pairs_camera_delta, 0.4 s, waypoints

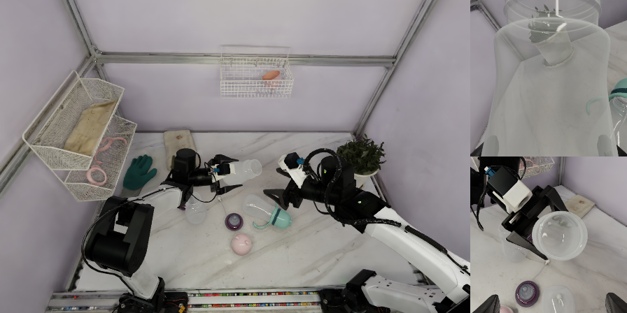R 116 74 728, -80 -13 59, 51 -66 55, 85. L 5 57 831, 94 -7 33, 14 97 -21, 78. Camera 870, 2 -65 -76

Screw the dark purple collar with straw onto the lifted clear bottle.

R: position x=-20 y=+26 z=+13 rotation rx=+2.5 ry=+0.9 rz=-15.7 grip=+2 | L: position x=-64 y=-25 z=-1 rotation rx=-7.8 ry=-1.7 rz=-5.0 grip=-41
